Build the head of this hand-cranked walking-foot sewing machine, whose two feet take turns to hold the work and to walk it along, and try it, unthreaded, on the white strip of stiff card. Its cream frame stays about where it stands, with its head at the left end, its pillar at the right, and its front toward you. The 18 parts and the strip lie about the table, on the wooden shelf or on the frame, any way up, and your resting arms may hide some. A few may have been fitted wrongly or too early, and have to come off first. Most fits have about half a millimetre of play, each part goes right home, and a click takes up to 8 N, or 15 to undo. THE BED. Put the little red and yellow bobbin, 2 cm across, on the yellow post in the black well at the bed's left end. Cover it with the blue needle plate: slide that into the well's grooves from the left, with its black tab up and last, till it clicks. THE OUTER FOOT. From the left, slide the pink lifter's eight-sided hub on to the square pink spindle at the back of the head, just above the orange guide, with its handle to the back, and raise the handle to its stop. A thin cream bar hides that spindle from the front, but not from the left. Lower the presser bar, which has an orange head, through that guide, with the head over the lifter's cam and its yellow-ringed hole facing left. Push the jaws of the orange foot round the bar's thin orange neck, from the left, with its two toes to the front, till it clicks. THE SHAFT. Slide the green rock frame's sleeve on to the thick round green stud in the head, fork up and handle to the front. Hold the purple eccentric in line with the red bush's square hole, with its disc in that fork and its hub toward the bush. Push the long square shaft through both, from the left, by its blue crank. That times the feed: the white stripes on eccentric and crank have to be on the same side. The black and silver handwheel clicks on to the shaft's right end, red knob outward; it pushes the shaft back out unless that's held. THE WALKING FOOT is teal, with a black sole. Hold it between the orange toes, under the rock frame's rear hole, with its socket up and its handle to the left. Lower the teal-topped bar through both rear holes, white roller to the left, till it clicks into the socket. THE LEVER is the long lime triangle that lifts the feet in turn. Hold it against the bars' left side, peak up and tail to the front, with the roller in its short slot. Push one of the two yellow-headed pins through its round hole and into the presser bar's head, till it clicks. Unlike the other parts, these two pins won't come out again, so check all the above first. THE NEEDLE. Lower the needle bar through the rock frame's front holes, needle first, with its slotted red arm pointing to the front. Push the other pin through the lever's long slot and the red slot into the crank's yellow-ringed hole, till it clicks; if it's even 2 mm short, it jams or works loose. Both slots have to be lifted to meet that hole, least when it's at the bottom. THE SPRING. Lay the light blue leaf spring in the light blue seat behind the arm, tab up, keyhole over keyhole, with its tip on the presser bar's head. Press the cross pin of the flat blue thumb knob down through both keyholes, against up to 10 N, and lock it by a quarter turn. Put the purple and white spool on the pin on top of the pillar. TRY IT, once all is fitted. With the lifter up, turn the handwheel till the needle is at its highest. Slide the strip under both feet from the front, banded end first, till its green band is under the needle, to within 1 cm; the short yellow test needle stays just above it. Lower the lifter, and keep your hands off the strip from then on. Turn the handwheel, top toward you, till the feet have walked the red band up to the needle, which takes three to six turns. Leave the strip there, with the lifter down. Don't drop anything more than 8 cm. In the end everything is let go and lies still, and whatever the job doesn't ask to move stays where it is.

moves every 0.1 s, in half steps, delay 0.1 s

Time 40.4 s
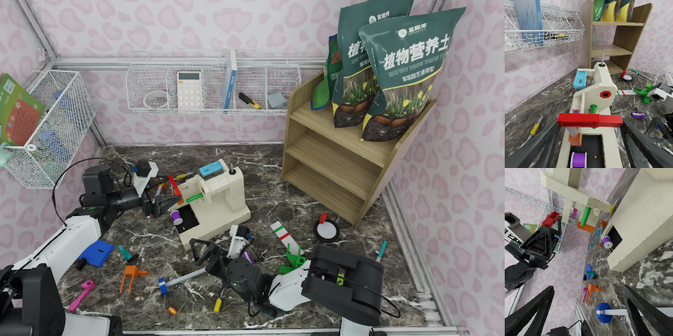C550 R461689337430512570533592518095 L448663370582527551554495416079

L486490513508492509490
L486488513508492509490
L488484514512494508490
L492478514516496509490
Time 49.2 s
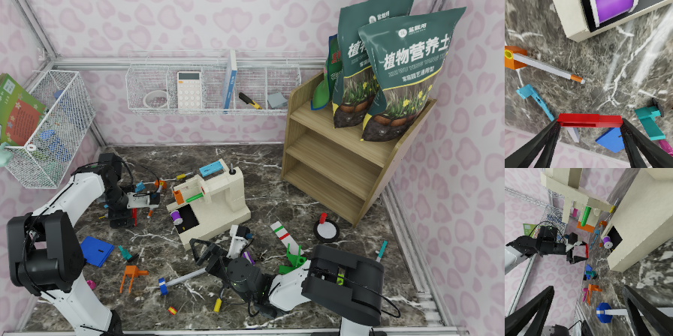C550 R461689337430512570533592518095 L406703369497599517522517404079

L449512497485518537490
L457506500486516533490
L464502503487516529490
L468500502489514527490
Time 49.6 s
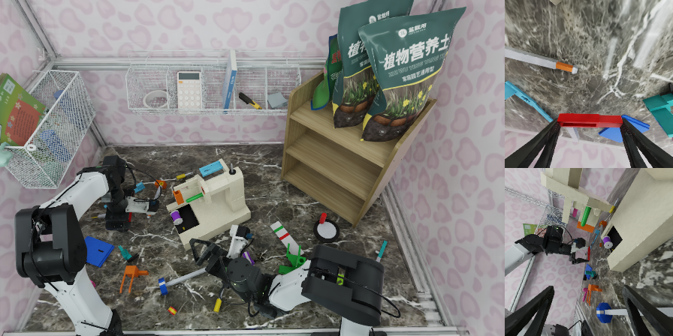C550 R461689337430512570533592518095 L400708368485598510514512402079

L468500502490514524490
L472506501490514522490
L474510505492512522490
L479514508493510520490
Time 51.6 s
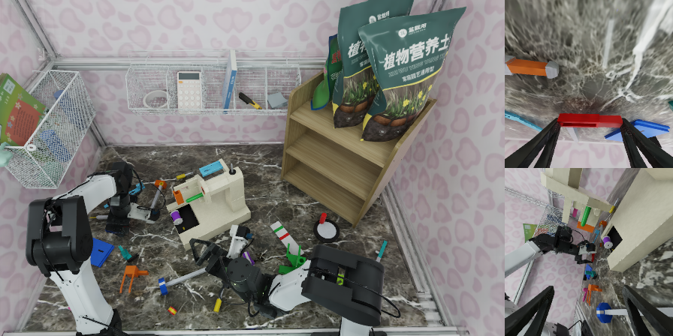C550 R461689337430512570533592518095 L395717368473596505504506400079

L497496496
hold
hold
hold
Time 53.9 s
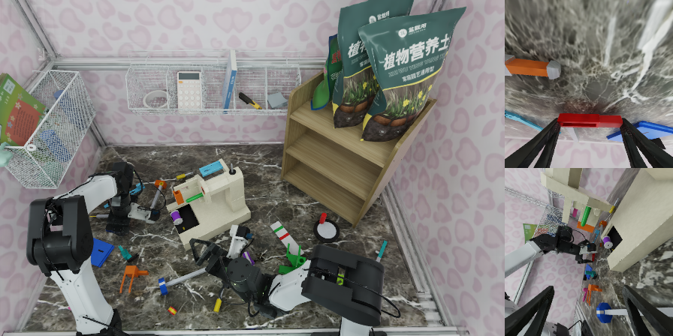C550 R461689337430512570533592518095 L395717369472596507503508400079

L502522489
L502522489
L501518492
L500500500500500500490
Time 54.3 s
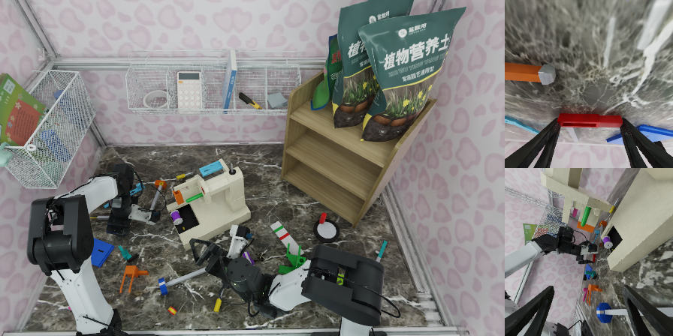C550 R461689337430512570533592518095 L395718368472596506503507400079

L500500500
L500498500
hold
L500498502500500500516
L500498502500500500516
L500498502500500500515
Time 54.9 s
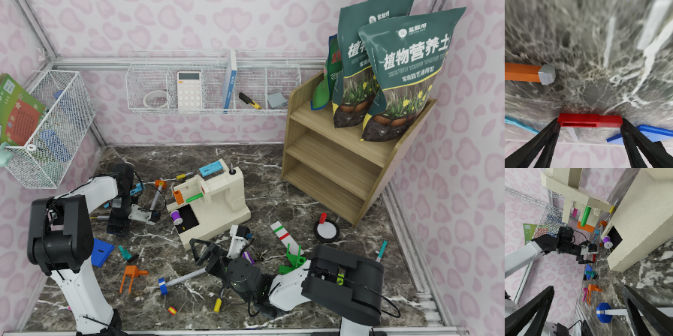C550 R461689337430512570533592518095 L395719368472596506503507400086

hold
L500496502
hold
hold
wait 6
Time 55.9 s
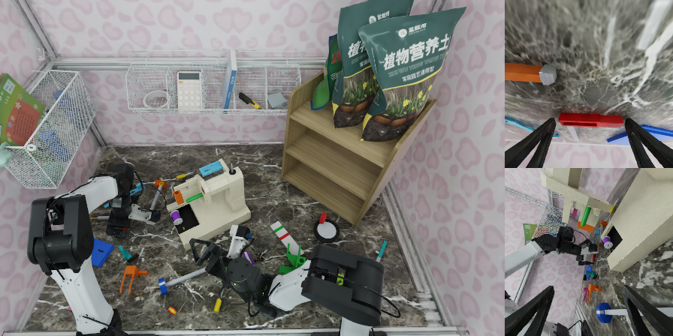C550 R461689337430512570533592518095 L395718368472596506503507400093

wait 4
L506478491498498498500
L515458481494496499500
L526442487499486494500
L535430493506478491500
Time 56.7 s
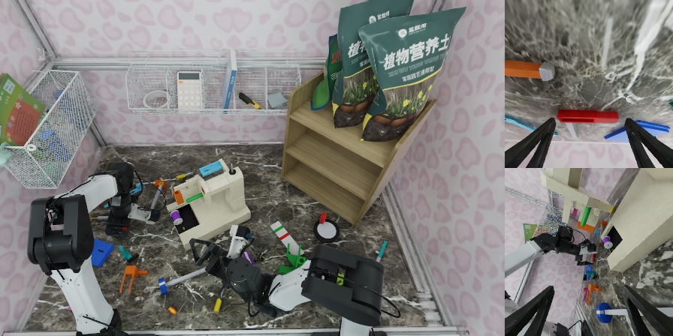C550 R461689337430512570533592518095 L395716367472596503505505400093

L539444501514466485500
L542462505517458481500
L541482503514452477500
L541490503512450477500
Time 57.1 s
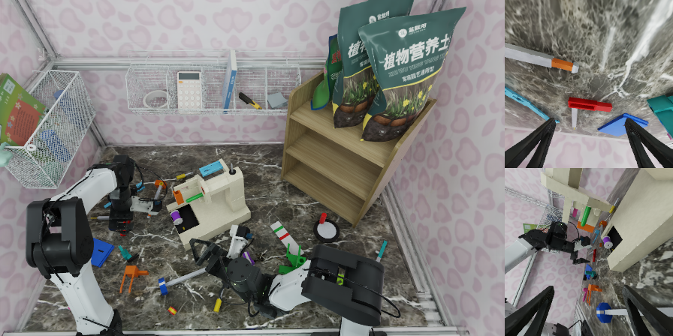C550 R461689337430512570533592518095 L400710369477597504520509402093

L542490505512450475460
L542492507512450475460
L544492506510448476465
L544492506508448476485
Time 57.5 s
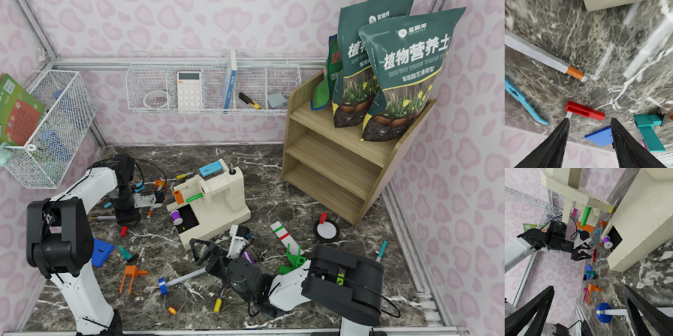C550 R461689337430512570533592518095 L404709370484599504541511409055

L544492508508448476493
L544494506505448475500
L543494504504448475500
L544494506502448475500
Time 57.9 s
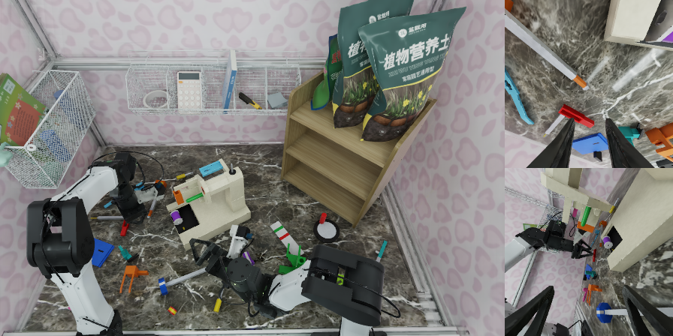C550 R461689337430512570533592518095 L409708371493600504566508425041

L544494506502448475500
L544494506500448476500
L543496504497448474500
L546494506495448474500
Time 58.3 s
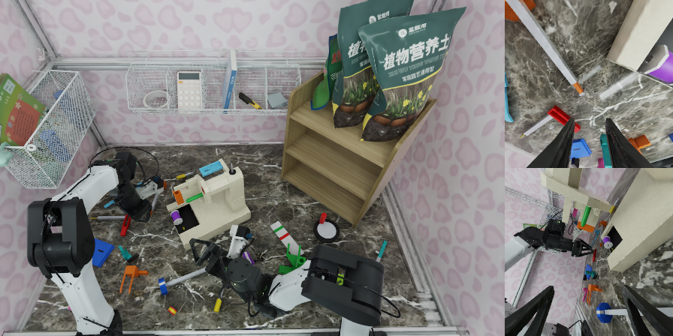C550 R461689337430512570533592518095 L414707372501600504583501444041

L546494506495448474500
L545496504493448475500
L543498504491448475500
L543496504489450476500
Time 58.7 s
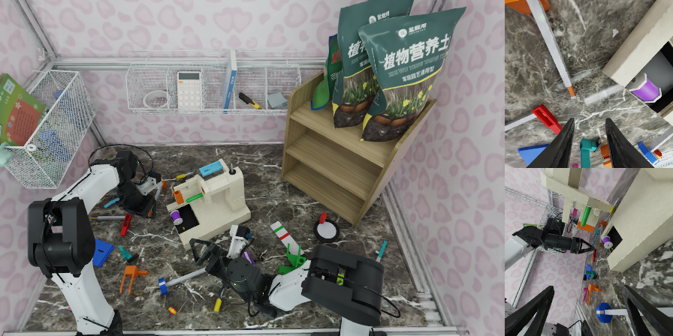C550 R461689337430512570533592518095 L418706374510599503594491466041

L542494505489450476500
L542494505487452476500
L539496503487454476500
L540494505488456478500
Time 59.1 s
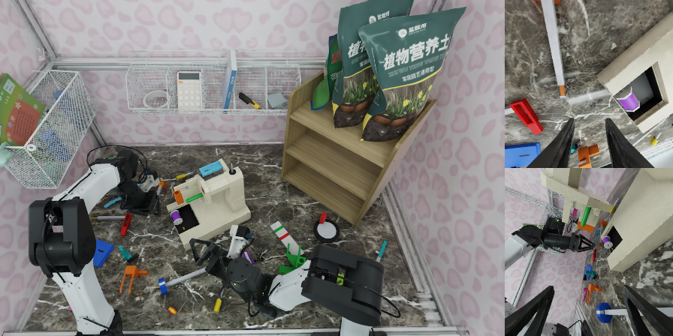C550 R461689337430512570533592518095 L422705374519598502598481490041

L537494503486460478500
L535494504486462480500
L533496504487466482500
L531496502487468482500
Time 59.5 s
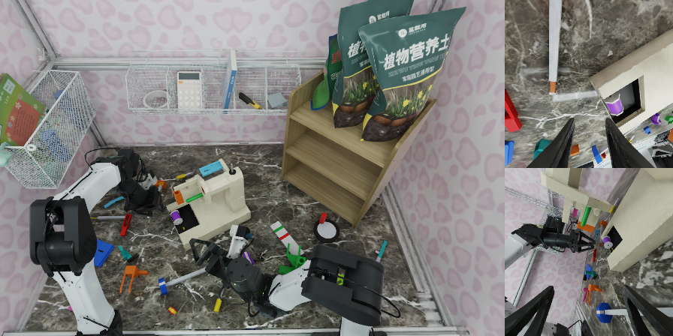C550 R461689337430512570533592518095 L425703375527596501596473511041

L529496503489472484500
L527496503489474486500
L525496502492478487500
L523496502492480487500
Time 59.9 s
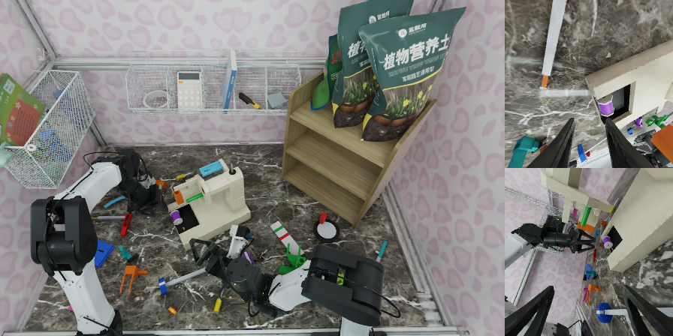C550 R461689337430512570533592518095 L427703375532595500591469526041

L521498502494484489500
L519498503494486489500
L519498503494488491500
L519498503494488491500
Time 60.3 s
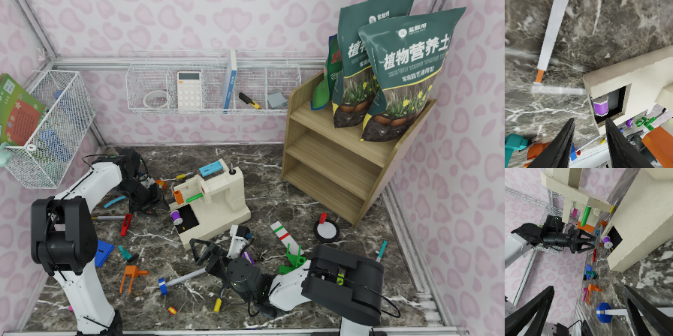C550 R461689337430512570533592518095 L429702376535594500588467535041

L519498505494490491500
L517500503494490491500
L517500505496490491500
L519502503496490491500
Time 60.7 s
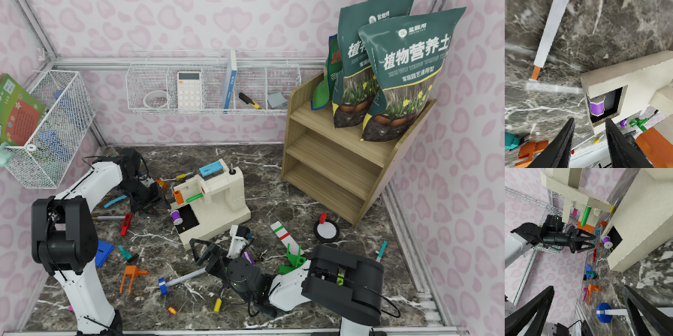C550 R461689337430512570533592518095 L430702376537593500585466541041

L519504505496490491500
L521508506496490491500
L521514504499494492500
L521520502497496494500
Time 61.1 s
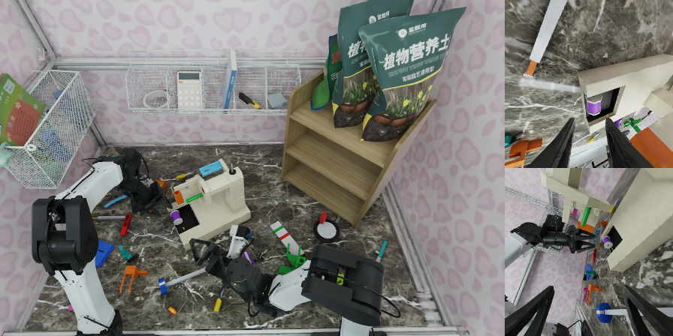C550 R461689337430512570533592518095 L431701376539592499582465546041

L520526498
L516526497
L513522495
L510516498
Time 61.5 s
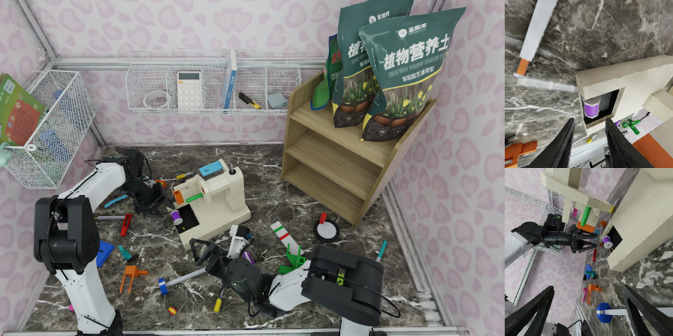C550 R461689337430512570533592518095 L432703376540592499581465548041

L509514496
L509514496
L509514496
L508512497
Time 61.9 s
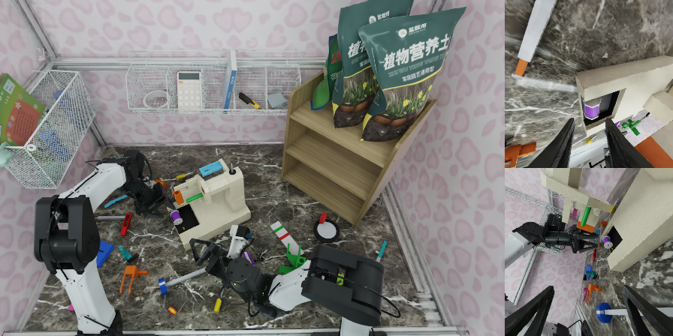C550 R461689337430512570533592518095 L433704376540592499581465548041

L506508499
L504504499
hold
hold
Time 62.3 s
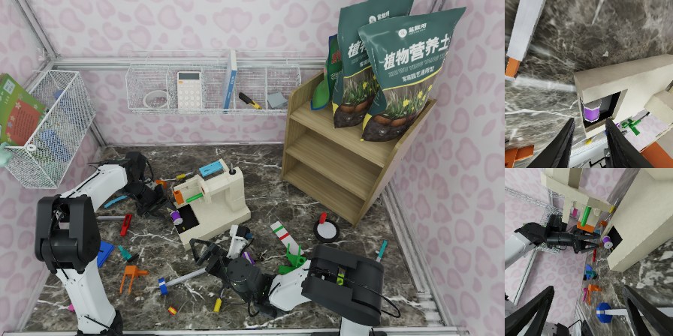C550 R461689337430512570533592518095 L434705376541591499580464548041

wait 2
L505508503
L510516508502498500500
L510516508
L509516506
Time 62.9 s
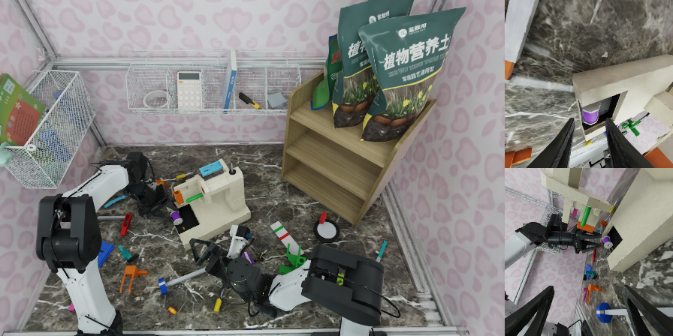C550 R461689337430512570533592518095 L435706376542591499580464548041

L507514507
L507516507
L505512505
L505510503
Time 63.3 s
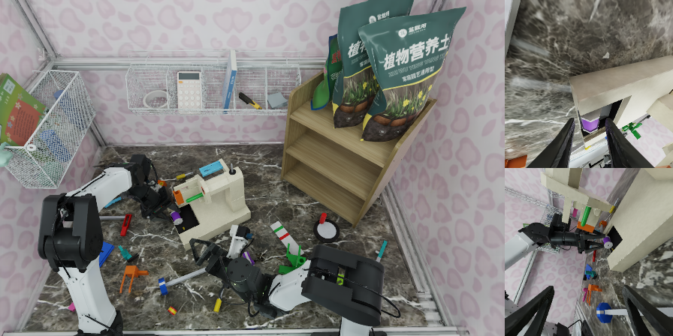C550 R461689337430512570533592518095 L436708376542591499580464548041

L506510499500500500500
L508512497
L506510499
L502506502
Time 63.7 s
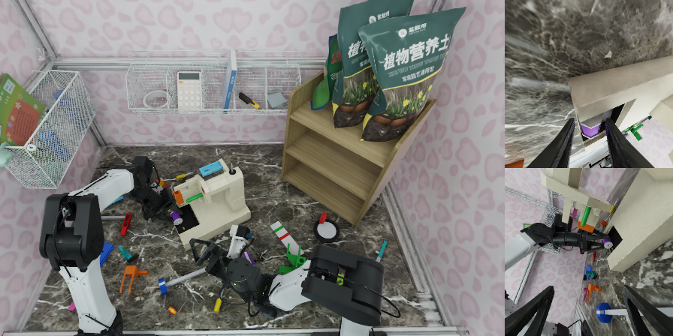C550 R461689337430512570533592518095 L437711376542591499580464548041

hold
hold
hold
hold
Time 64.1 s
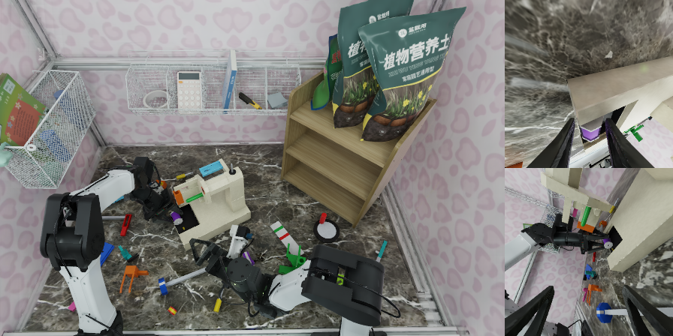C550 R461689337430512570533592518095 L437711376542591499580464548041

hold
L500500500498500500460
L500500500498500500460
L498500500498500500475
L498500502500500500474
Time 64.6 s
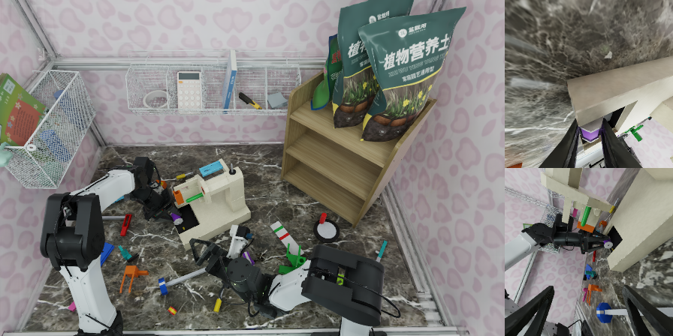C550 R461689337430512570533592518095 L437711376542591499580464548026

L498500502500500500474
hold
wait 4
R517488517496500509500 L490484492498502500490
R535476534491500520500 L480470481496502501490
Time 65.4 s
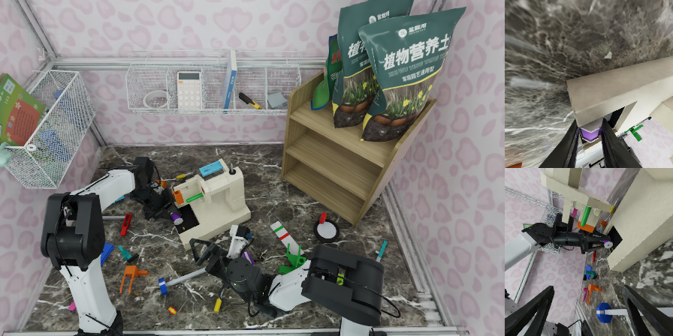C550 R461689337430512570533593518095 L437711376542591499580464548026

R555468547490502524500 L469456477499502504490
R564456551491504528500 L455444478505502507490
R554456537493500528500 L456438484509502506490
R552456531493500528500 L466426492523506512490
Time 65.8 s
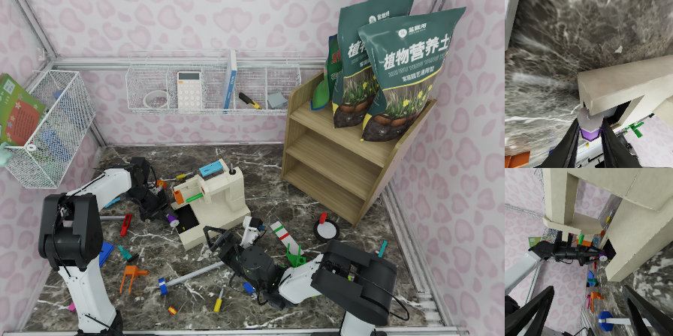C550 R470686345432509573526596512095 L434709373541591495580466550026

R558460530493500526500 L479424496530508517490
R556464526494500523500 L487432498532508519490
R562460525496500525500 L491432496533508522490
R563460521496500525500 L495434495533510524490
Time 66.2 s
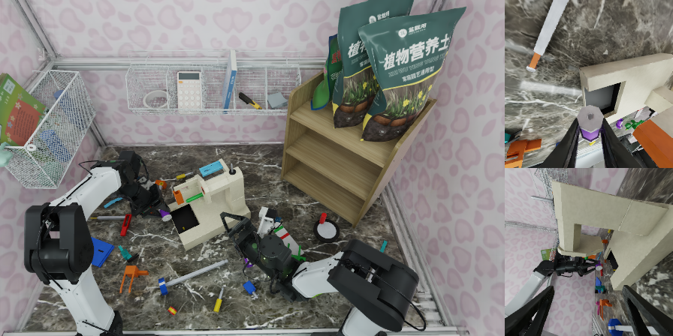C550 R480681352434505575516598508095 L431699373536593505582466545026

R560464517496500523500 L496438499533510522490
R562458515496500523500 L492426503535508524490
R566460514498500523500 L489418506537508524490
R559468510498500521500 L489424506535508522490
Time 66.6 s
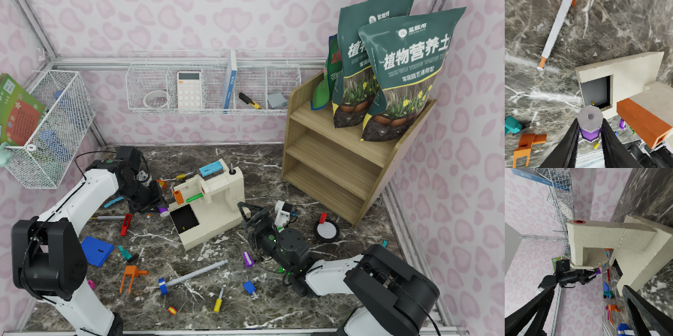C550 R491675356437499578506600506095 L432691373528595516587468537026

R558474508499502516500 L488412512539508523490
R558472506501504516500 L487400519541508525490
R554470506503504514500 L488402523539506523490
R533478502502502510500 L491392528541506525490
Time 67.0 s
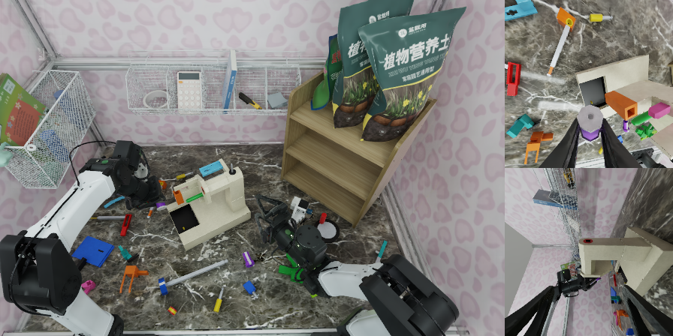C550 R502671359442495581498600505095 L432681374520594527591472529026

R509490496499498506500 L491392526541506525490
R501500494 L492398524539506525490
R501502494 L497394527541508525490
R501502494 L502390532543508525490
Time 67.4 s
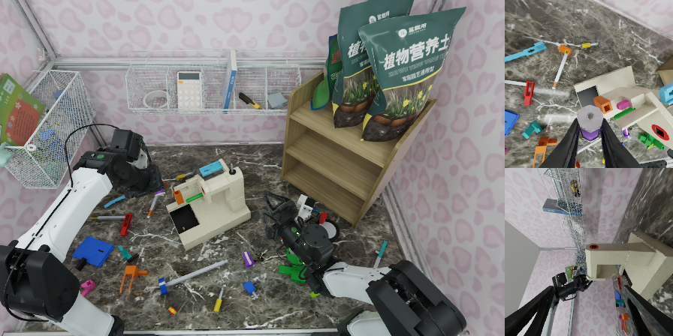C550 R505668360443492582495600506095 L433669378513590541595476522026

R499502494 L506394531541506523490
R499504496 L514396534544506520490
R500504498 L521398539546506520490
R500504500 L521406539544506518490
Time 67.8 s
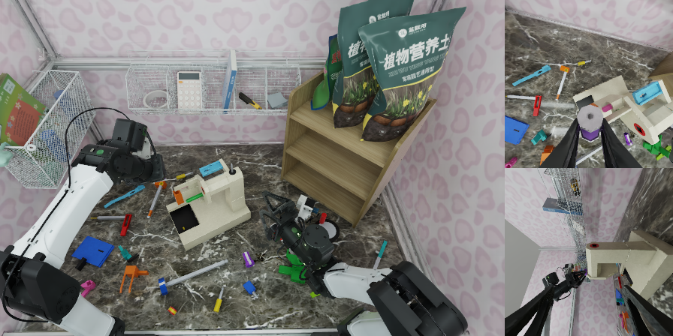C550 R505668359442492581495600506095 L437658382508585553597483514026

L533402545550506517490
L542406549554506515490
L543416545549506513490
L551416544551504511490
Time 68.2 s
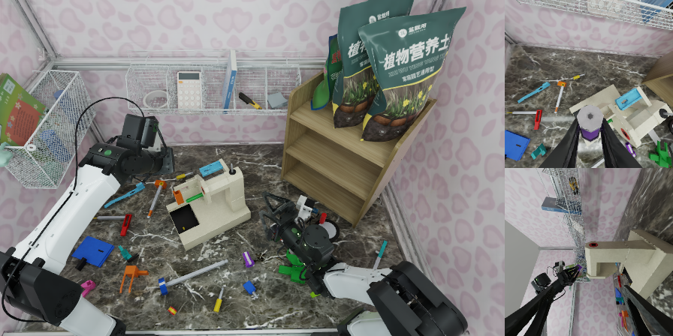C550 R504669359442492581495600505095 L445649386506576565599488505026

L557420544554502508490
L558422540552502507490
L563430533554502504490
L566440528553500502490
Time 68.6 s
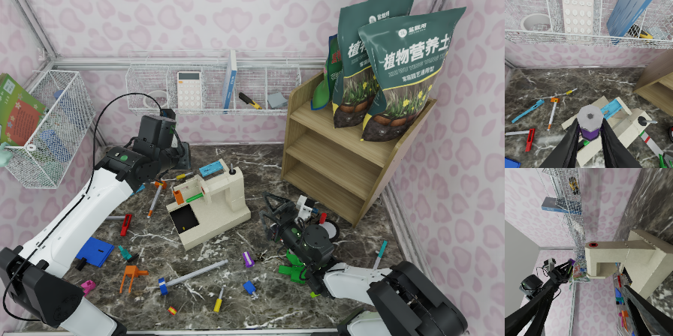C550 R504669359442492581495600505095 L456642389507563578600492497026

L563448523549500501490
L568446514551498499490
L569446510552496496490
L556452506548496495490
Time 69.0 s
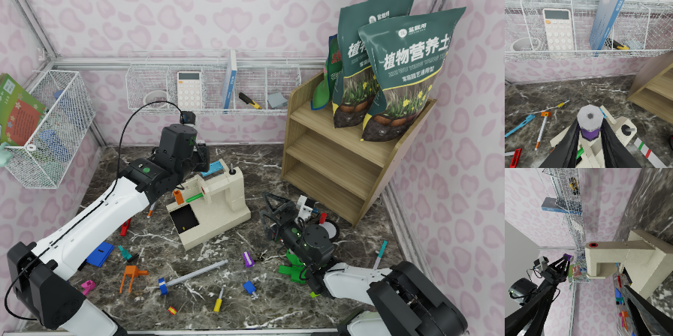C550 R505669359442492581495600505095 L469641389510550586599495491026

L553460502544496494490
L551462499543494492490
L533460500535492492490
L531464494533494492490
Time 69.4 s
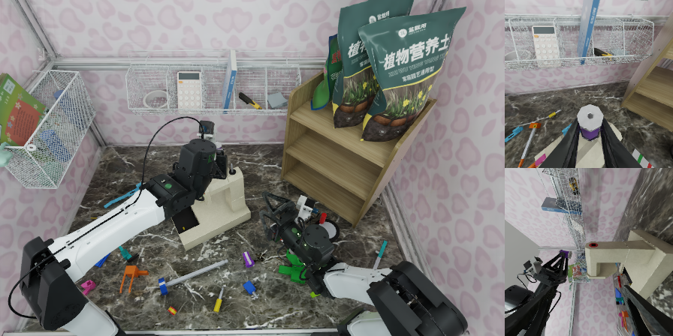C550 R505669359442492581495600505095 L479642388512539591599497488026

L525464493531492490490
L525472491529492491490
L524476489527494491490
L515476493523494492490
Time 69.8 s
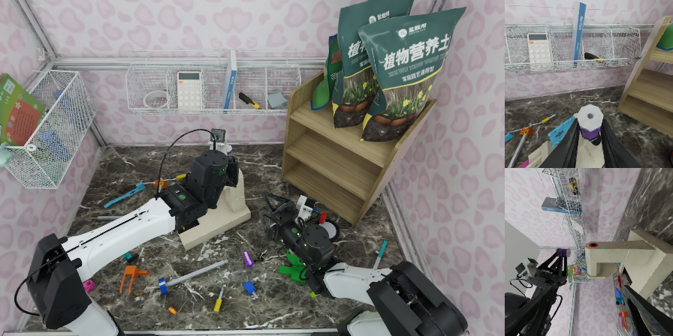C550 R505669359442492581495600505095 L487644386513530595599498487026

L502478498519494492490
L494478499515494493490
L491482498513494494490
L493488497509496496490
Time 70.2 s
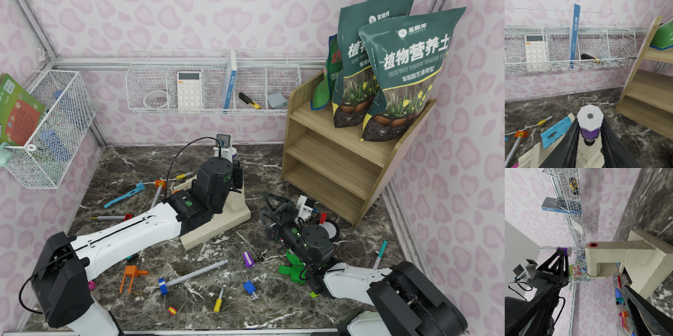C550 R505669359442492581495600505095 L489645385513526596599498487026

L495490497509496496490
L497492496509496496490
L497490494509496496490
L495486497509496496490
